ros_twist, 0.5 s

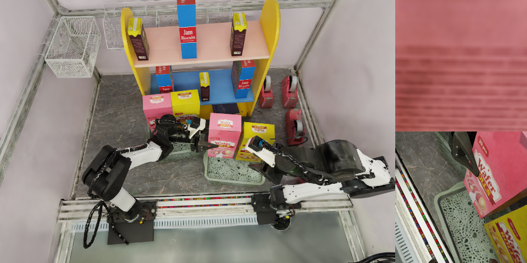R 74 -159 337, 41 56 -72, 84 -54 6, 39. L 213 -56 235, -16 -99 0, -99 16 3, 61. Camera -155 24 992, 47 -2 -88, -7 -100 -2

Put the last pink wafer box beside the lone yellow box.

right_twist: {linear: {x: 0.000, y: 0.000, z: 0.000}, angular: {x: 0.00, y: 0.00, z: 0.00}}
right_gripper: {position: 0.040}
left_twist: {linear: {x: 0.000, y: -0.001, z: 0.000}, angular: {x: 0.00, y: 0.00, z: 0.00}}
left_gripper: {position: 0.049}
